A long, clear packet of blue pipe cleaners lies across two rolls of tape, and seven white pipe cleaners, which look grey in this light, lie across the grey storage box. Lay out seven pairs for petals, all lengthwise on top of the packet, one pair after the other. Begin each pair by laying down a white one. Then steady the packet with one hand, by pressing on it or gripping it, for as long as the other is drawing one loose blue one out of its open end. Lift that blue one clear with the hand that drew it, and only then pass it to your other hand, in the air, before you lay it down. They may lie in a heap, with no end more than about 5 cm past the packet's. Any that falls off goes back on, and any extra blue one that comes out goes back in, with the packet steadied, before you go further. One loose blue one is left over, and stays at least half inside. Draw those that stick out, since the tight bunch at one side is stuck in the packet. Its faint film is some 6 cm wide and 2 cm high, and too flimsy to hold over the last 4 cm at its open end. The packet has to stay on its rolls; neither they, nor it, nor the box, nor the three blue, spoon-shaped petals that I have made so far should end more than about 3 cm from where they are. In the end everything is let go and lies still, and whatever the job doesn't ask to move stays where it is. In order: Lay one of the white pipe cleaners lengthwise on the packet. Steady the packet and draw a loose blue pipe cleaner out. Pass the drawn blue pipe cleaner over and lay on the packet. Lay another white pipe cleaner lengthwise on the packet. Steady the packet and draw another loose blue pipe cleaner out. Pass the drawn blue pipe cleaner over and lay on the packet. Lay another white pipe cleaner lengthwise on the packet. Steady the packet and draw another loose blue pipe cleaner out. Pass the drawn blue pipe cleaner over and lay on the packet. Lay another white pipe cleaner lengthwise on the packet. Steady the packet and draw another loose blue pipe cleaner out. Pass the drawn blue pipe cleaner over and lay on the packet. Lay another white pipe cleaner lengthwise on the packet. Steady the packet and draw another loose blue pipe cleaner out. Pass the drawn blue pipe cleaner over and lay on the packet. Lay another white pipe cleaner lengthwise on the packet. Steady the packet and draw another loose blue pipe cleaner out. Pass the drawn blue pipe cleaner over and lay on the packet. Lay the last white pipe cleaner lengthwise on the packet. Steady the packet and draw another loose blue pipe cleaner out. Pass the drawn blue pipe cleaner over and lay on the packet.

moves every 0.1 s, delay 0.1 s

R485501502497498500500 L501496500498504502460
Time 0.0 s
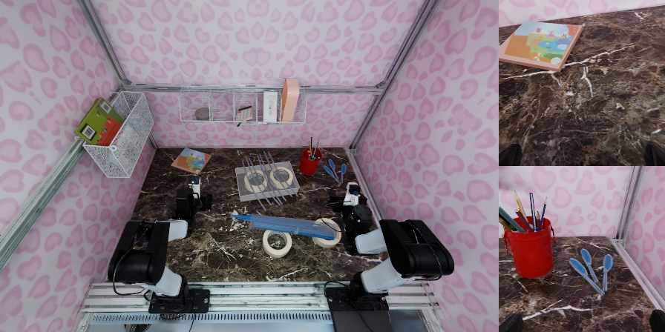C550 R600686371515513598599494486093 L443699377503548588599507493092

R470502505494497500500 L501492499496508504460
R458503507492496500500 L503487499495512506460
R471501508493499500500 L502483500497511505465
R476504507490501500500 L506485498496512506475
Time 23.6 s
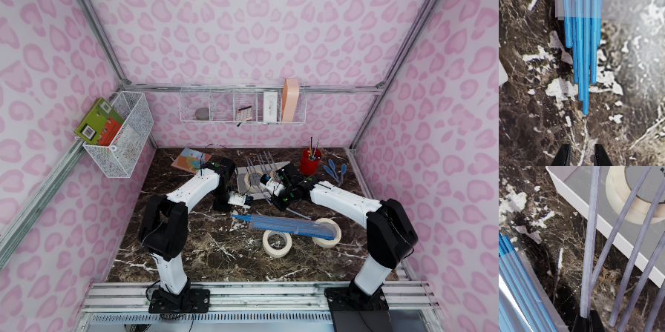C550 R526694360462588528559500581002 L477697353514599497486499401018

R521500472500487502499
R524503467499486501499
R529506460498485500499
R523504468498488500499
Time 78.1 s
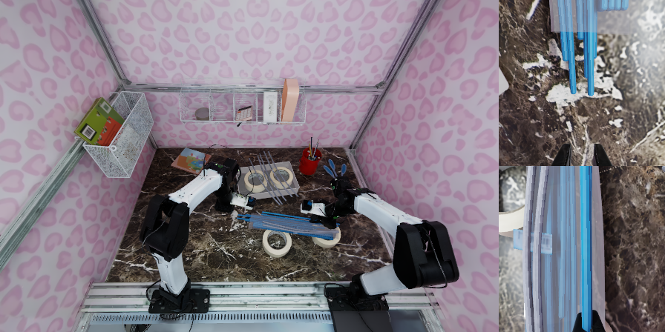C550 R562702343451587507516501599002 L479697353513599497483499401017

hold
hold
hold
hold
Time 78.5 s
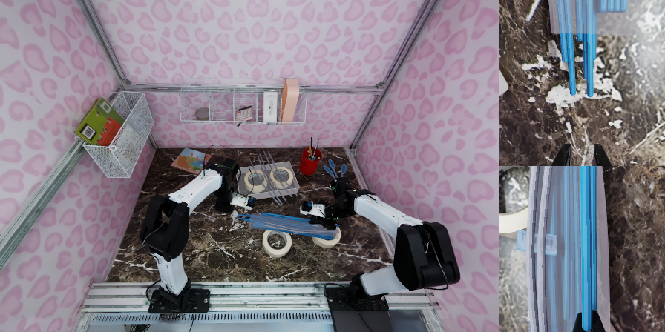C550 R562702342451587508517501599002 L480697352514599496483499401017

hold
hold
R500501500500500500514
R500501500500500500512
R500500500500500500509
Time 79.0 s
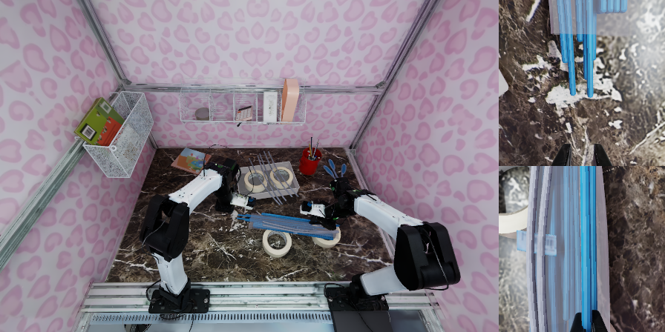C550 R562702342451587508517501599014 L480697352514599496483499401017

hold
hold
hold
R499482506500505500500
R497465511500511500500
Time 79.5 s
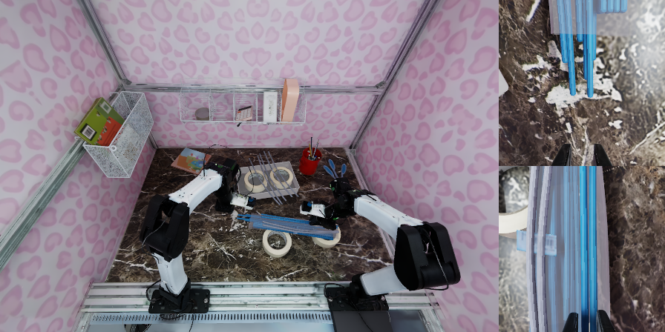C550 R562702342451587508517501599014 L480697352514599496483499401017

R492465526501517500500
R489474537501520499500
R491490535498519499500
R491500540497521499500
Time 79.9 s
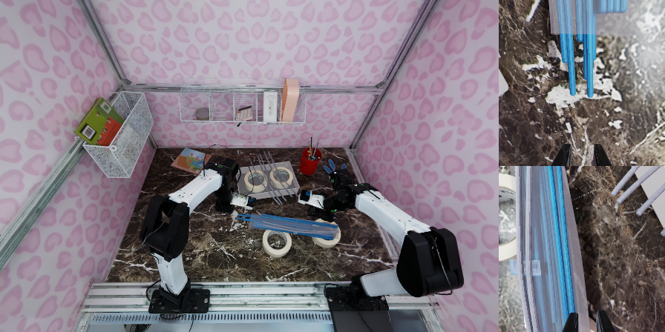C550 R558693349452586516531500595014 L480697352514599496483499401017

R491502546498522499500
R490501546500521499500
R489499550502521500506
R489498552503522500506
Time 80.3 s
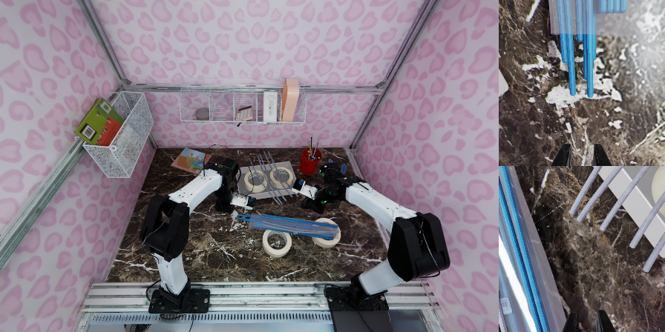C550 R555694358456588520546503589015 L480697352514599496483499401017

R490498549503521500500
R490499551503521499500
R490499552502522499500
R490499550502521499500
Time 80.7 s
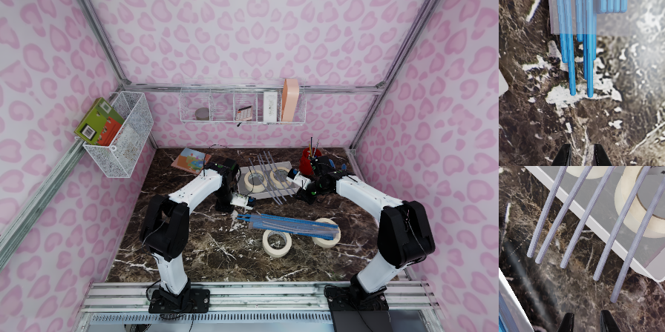C550 R551694370461588528562503579019 L480697352514599496483499401017

R490500550503521500500
R491500548503521499500
R492501547503520499500
R495500536503515499500
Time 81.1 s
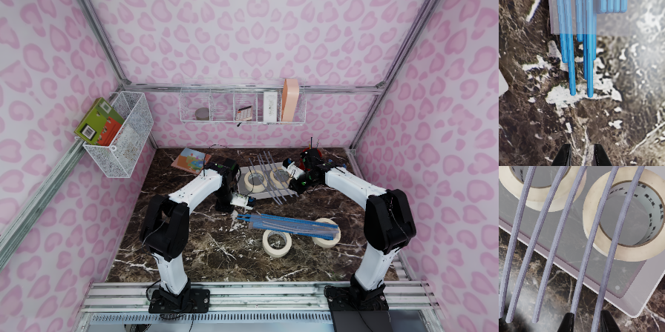C550 R546695384468588535576502565019 L480697352514599496483499401017

R497500530502513500500
R498500528502512499500
R497500528502511499500
R497503524501510499500
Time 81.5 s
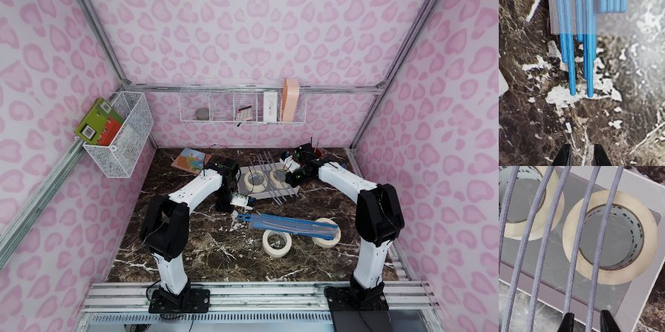C550 R544694390471588539582502557019 L480697352514599496483499401017

R498504519501509499500
R499503518501508499500
R499503517501507499500
R499502518502506499500
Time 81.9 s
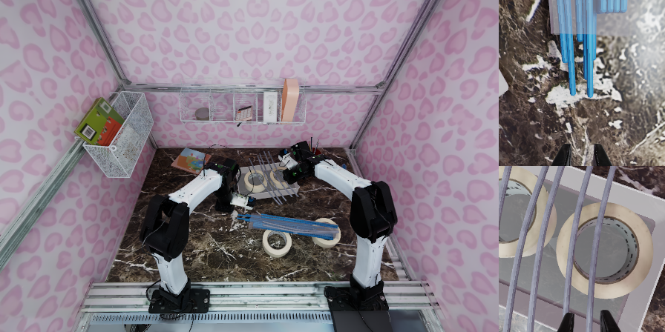C550 R542695394474588540586503550019 L480697352514599496483499401017

R499503518502506498500
R500503515501505498500
R500503513501504498500
R501502510501503498500
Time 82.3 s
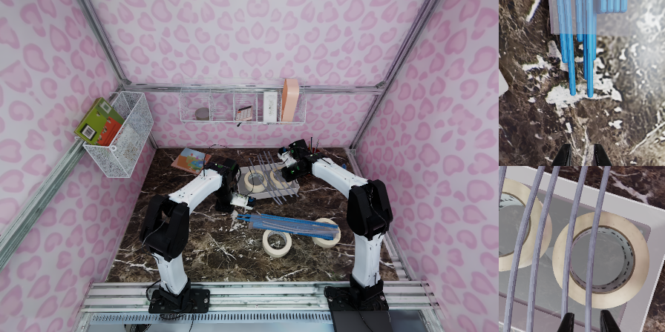C550 R542695396475588541588503547019 L480697352514599496483499401017

R502503509
R501503509
R501503509
R501502507
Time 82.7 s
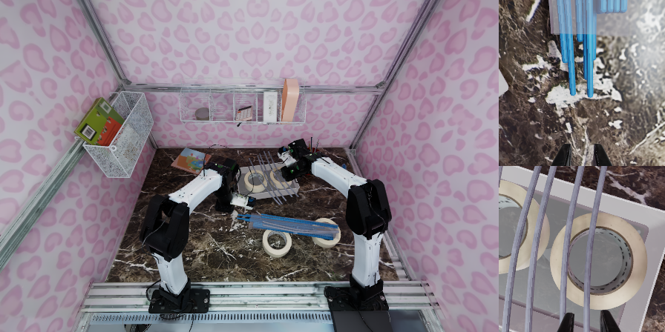C550 R542695398477588541589502546019 L480697352514599496483499401017

R501501505
R500499504
R499498503
R499499502
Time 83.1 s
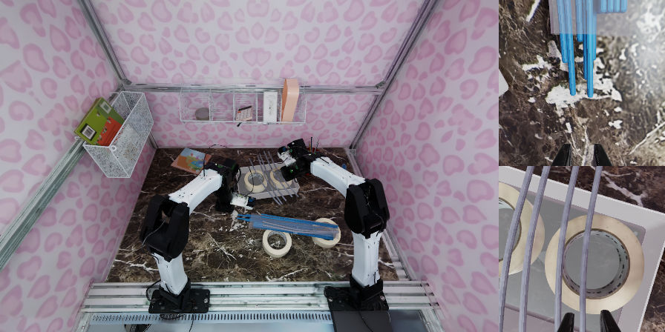C550 R542696398478588542589501545019 L480697352514599496483499401017

hold
hold
hold
hold
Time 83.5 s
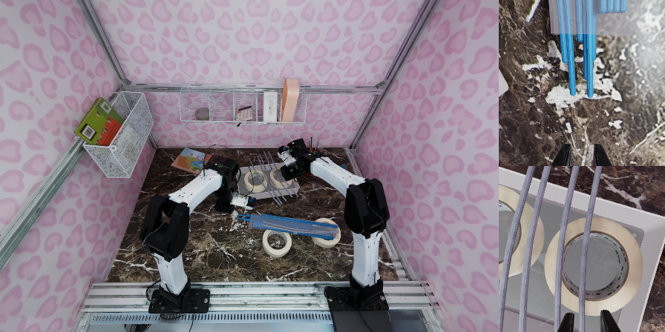C550 R542696399478588543589500545019 L480697352514599496483499401017

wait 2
R499512499
R498524499
R498531498
R500535495
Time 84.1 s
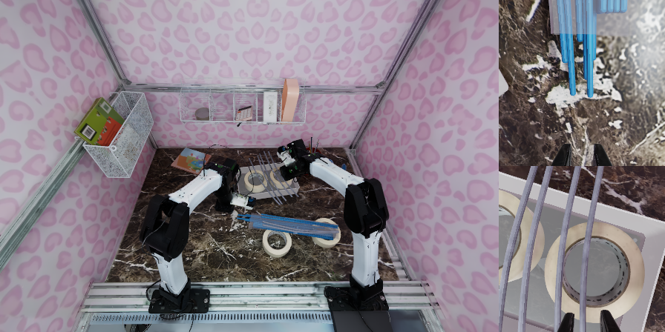C550 R541699399477587544589500546019 L480697352514599496483499401017

R501527496
R501519498
R501511499
R502508498
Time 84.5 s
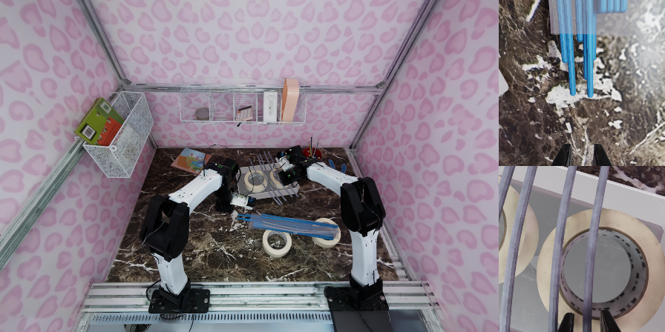C550 R541705400477587544589501546019 L480697352514599496483499401017

R502508496
R503508494
R503509494
R503507494
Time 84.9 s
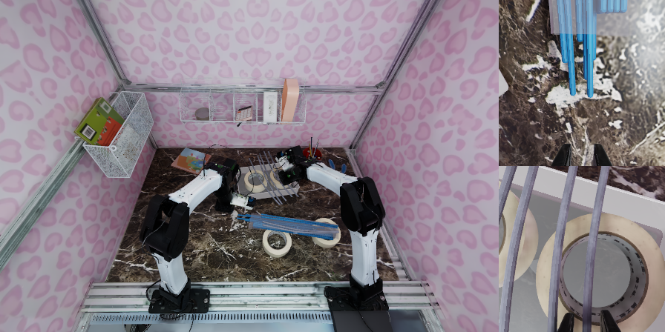C550 R541706399477587543589501546019 L480697352514599496483499401017

R502504497499500500481
R501501499500500500481
R501500500500500500495
hold
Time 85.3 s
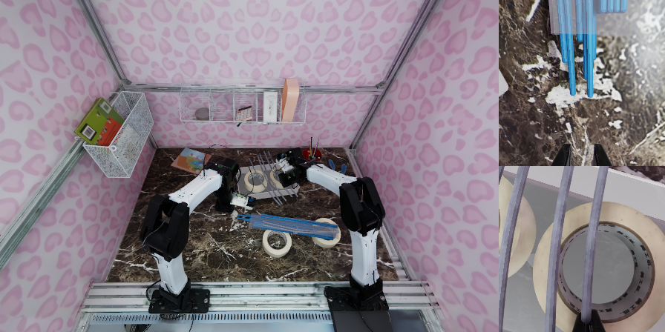C550 R541707398477588543589501546002 L480697352514599496483499401017

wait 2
R500489500500498500499
R500479500500495500499
R502462493500488500499
R503446486501481500499
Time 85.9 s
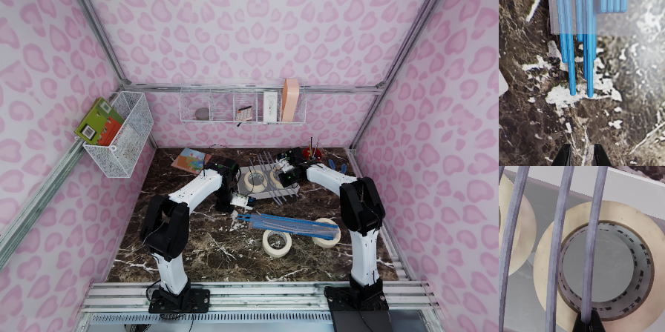C550 R541706398478588541588500547002 L480697352514599496483499401017

R506449473502478502499
R509455464503478503499
R510469456502479502499
R509485451500479501499
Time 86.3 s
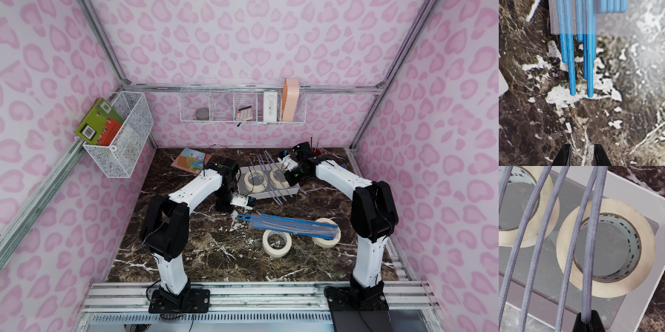C550 R544695391471588538579500561002 L480697352514599496483499401017

R508492452500479501499
R509492453501479502499
R505488469502484503499
R504486470503484503499
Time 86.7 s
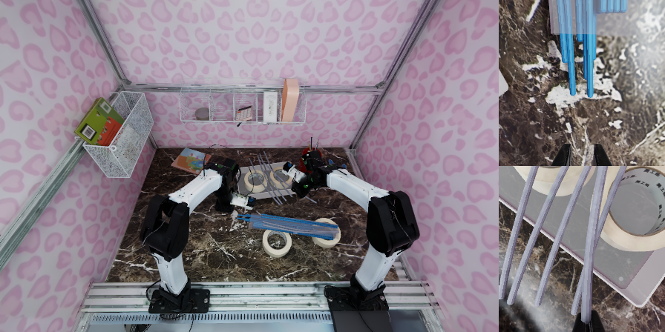C550 R549696375466589529567501575002 L480697352514599496483499401017

R505488466503482503499
R508491455502480503499
R505489468502485503499
R504488468502484503499
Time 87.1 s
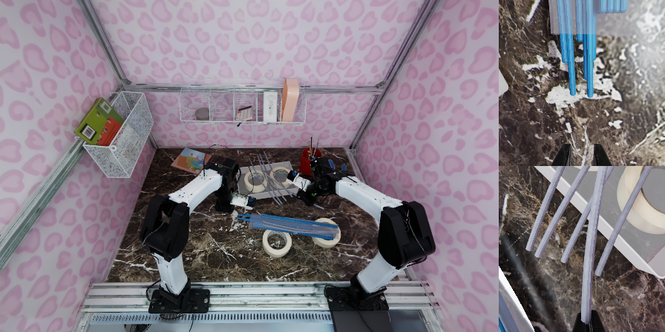C550 R553695365462589525556501583002 L480697352514599496483499401017

R504491464501483503499
R509494453500481503499
R505492464500485503499
R505492464501484504499
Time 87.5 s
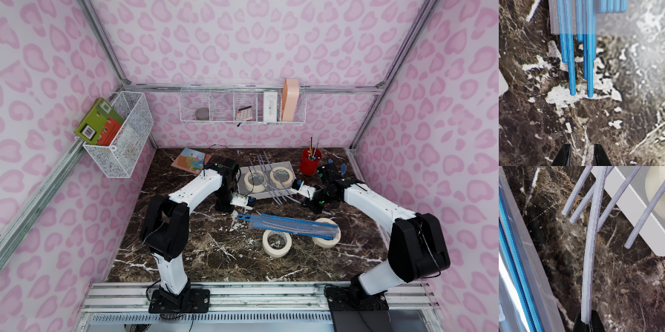C550 R556695356459589521546500589002 L480697352514599496483499401017

R505493461500483504499
R508495454500482503499
R504493463500485503499
R501499468500484503499
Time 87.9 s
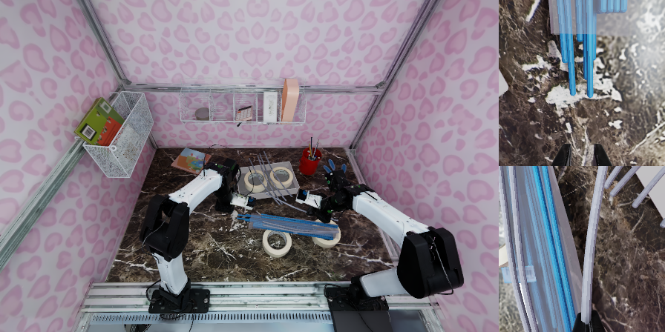C550 R559694345456588516532499595002 L480697352514599496483499401017

R501505473499484504499
R501508473498485504499
R501505477499486504499
R498501480500488504499
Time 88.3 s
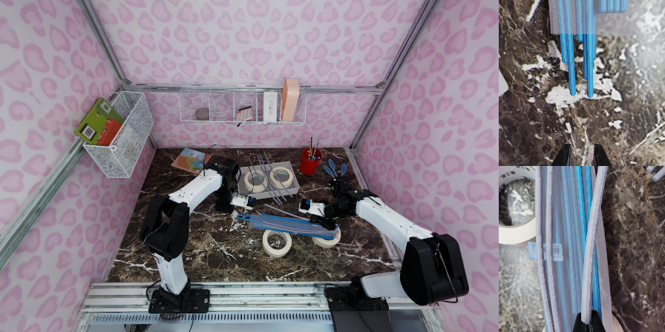C550 R561697340455588511522500597002 L480697352514599496483499401017

R497501485500490504499
R497501488500492504499
R497502490499493504499
R497503491499494504499
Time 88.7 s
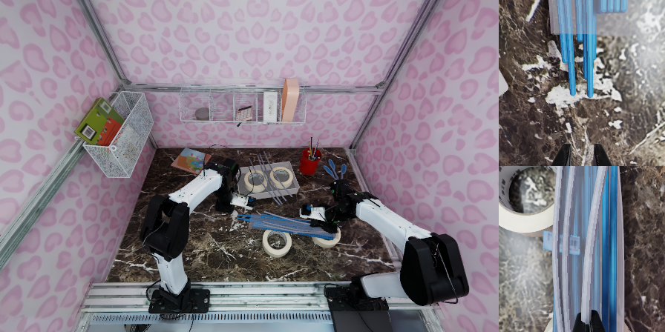C550 R561700337454588508514499599002 L480697352514599496483499401017

R496505492499494504499
R496504493498495504499
R496501494498496504499
R496498495499497504499
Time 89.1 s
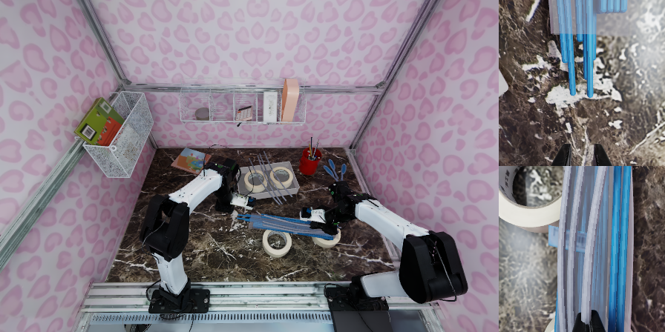C550 R562702336454588505510499599002 L480697352514599496483499401017

R496497495499498504499
R496497495499498504499
R496497494498499504499
R497497494498499503499
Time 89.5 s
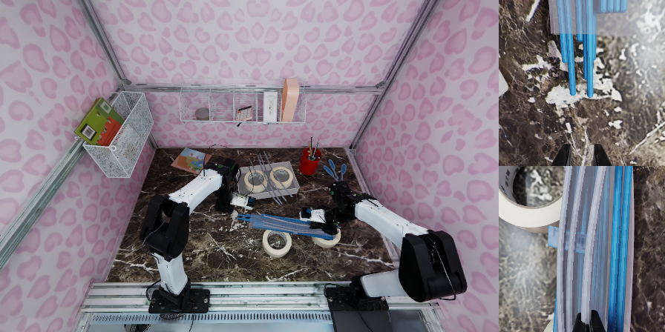C550 R561702337453588506509499600002 L480697352514599496483499401017

R498498495
R499498495
R499499497
R500499498
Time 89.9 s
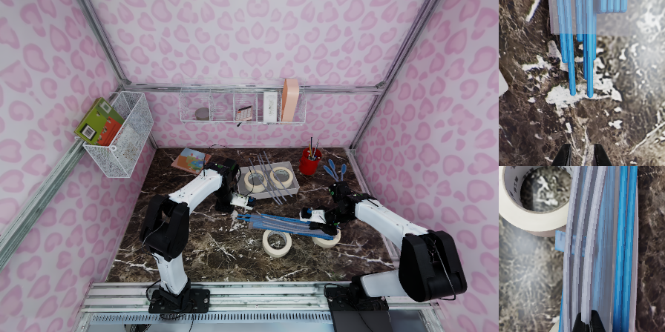C550 R561701335451587504509500600002 L480697352514599496483499401017

hold
hold
hold
hold
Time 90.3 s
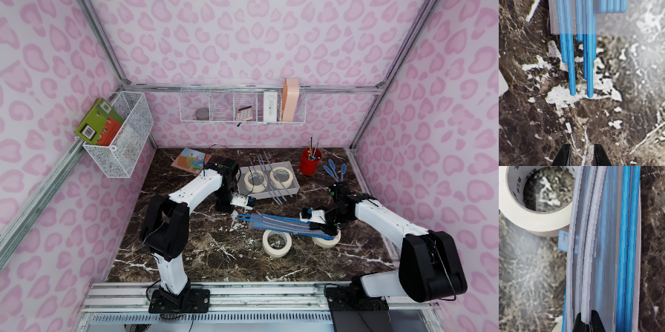C550 R560701335451587503509501600002 L480697352514599496483499401017

hold
hold
R500500501500500500514
R500500501500500500513
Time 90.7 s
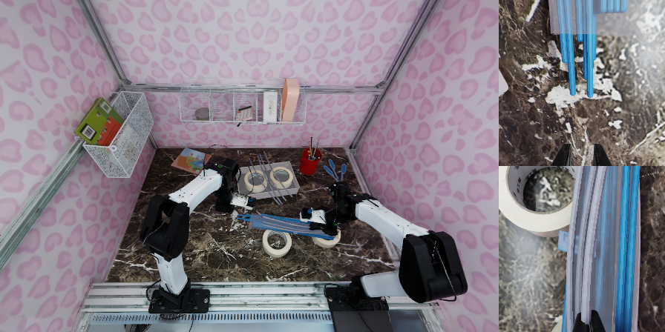C550 R560701335451587504509501600004 L480697352514599496483499401018

R500500501501500500509
hold
hold
hold
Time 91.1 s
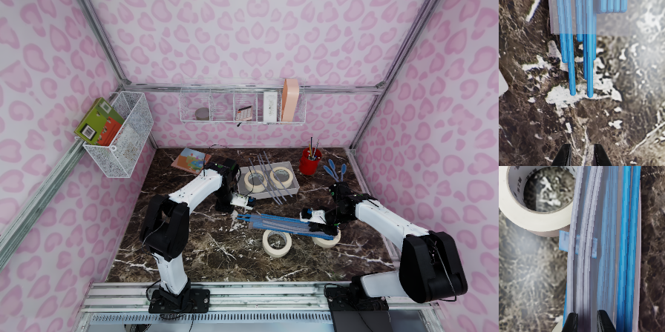C550 R561701335451587503509501600014 L480697352514599496483499401018

R500498502500501500500 L502503499
R500495502500503500500 L503507498
R501494504501504500500 L505510497
R501494506500505500500 L506511497
R502495508500505500540 L507510498
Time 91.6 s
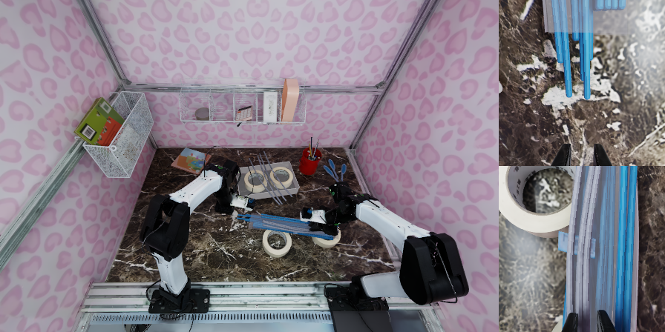C550 R560700335450587505510500599014 L479699352514599495483498401018

R502497510500506500540 L509510498
R502497512500506499540 L510510498
R502497514501506499536 L509511498
R502501513501505499526 L508512499
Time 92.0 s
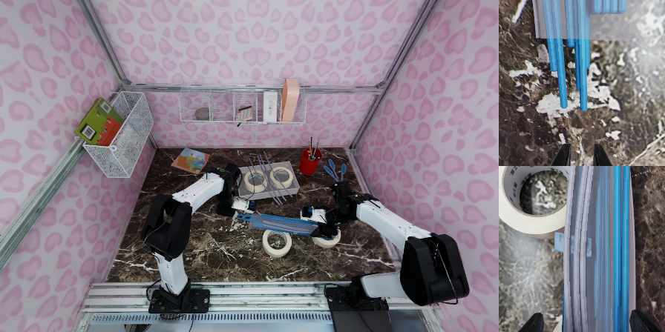C550 R561700336450587506514502599080 L481702350514599495483498401018

R502505512501504499509 L507512499501501499500
R503511511501503499500 L507511500
R503515508 L507509501
R503517506 L507507501
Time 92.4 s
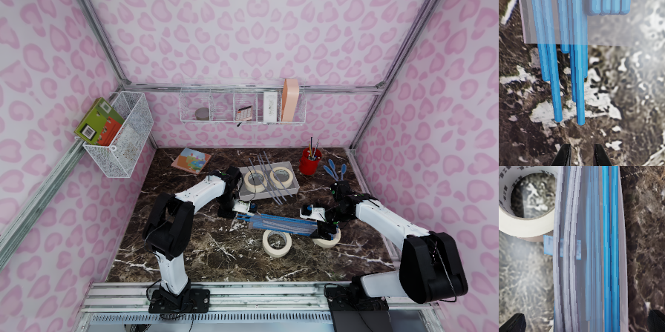C550 R561701337450586508516500599089 L481705350514599495483498401018

R502514504 L507505500
R502512505 L506506499
R502512505 L506507499
R502513504 L506508499
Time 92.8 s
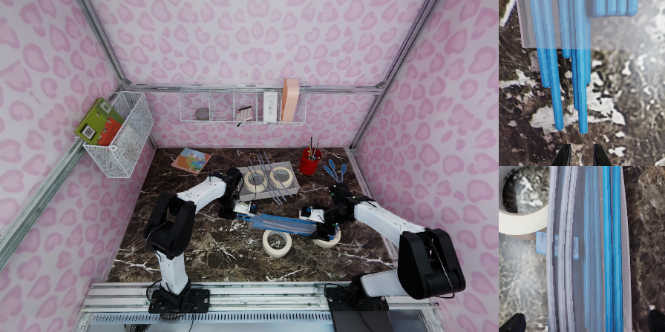C550 R561705338450586508516500599089 L482707350514599496483498402018

R502511503 L506509499
R502508503 L506508499
R502505504 L506506499
R502505503 L506503500
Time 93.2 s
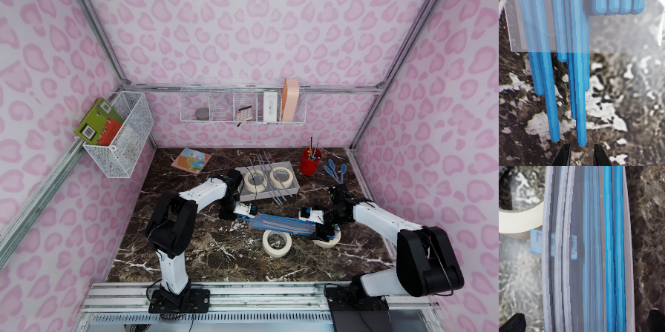C550 R561706338450586508516500599089 L482710350514599496483498402018

R502505502 L505502500
R503505502 L505501499
R503504502499502499468 L505501499
R502503501500501499468 L504501499
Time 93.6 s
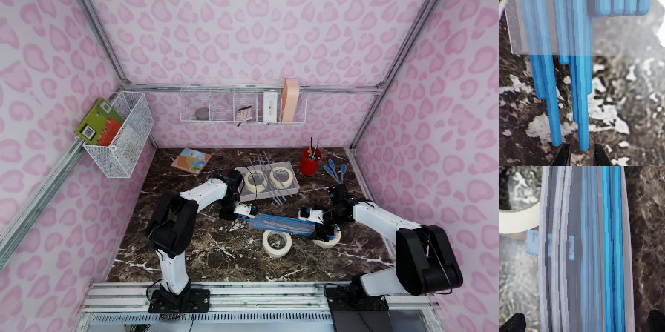C550 R561707338450586508517501599074 L483710350514599496483499402018

R502501501500501499483 L504501499
R501501500500501499493 L502501499
R501501500500500499494
R501501500500500499494
